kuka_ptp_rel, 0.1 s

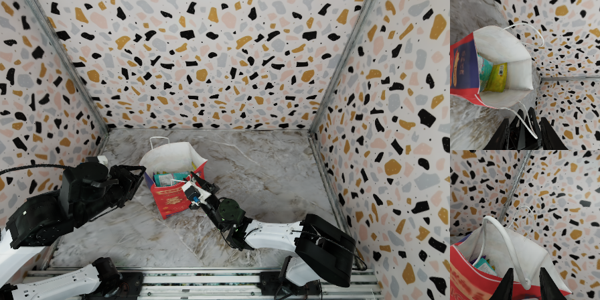R joints 60 83 34 60 20 -30, 255 34 287, 75 64 19, 52 -74 43, 29. L joints -47 52 76 -55 -21 -85, 218 160 367, 81 -35 -48, 30 -45 84, 33. Camera -126 -71 888, 64 -1 -77, -1 -100 1

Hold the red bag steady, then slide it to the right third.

R: PTP_REL {A1 0.04, A2 0.11, A3 0.05, A4 0.31, A5 0.11, A6 -0.21}
R: GRIP(11.5)
L: PTP_REL {A1 5.64, A2 6.08, A3 5.16, A4 -3.98, A5 6.64, A6 6.47}
L: GRIP(34.2)
